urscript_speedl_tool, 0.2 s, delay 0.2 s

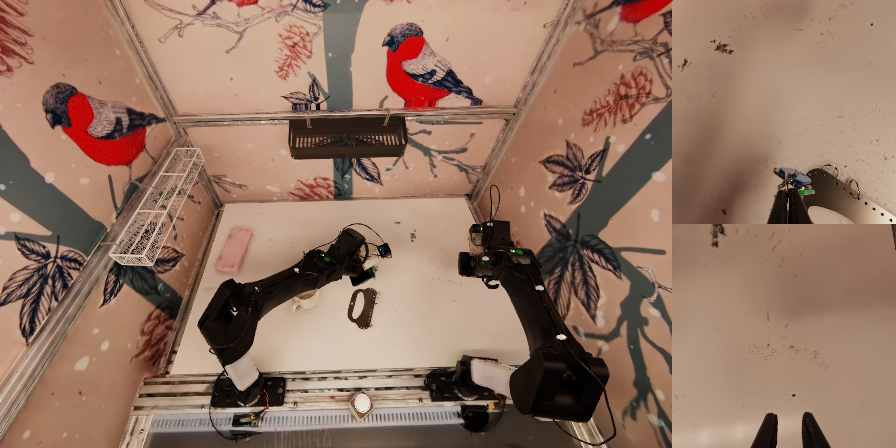R 386 728 423, 5 89 45, 99 0 -12, 17. L 100 744 432, 62 70 34, 30 19 -93, 1. Camera 899, -1 77 63, 100 2 0

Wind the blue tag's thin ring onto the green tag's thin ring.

speedl(in_tool([0.000, 0.000, 0.000, 0.00, 0.00, 0.00]), a=5) # right
rq_move(205) # right
speedl(in_tool([-0.010, 0.006, 0.011, 0.04, -0.29, -0.31]), a=5) # left
rq_move(255) # left
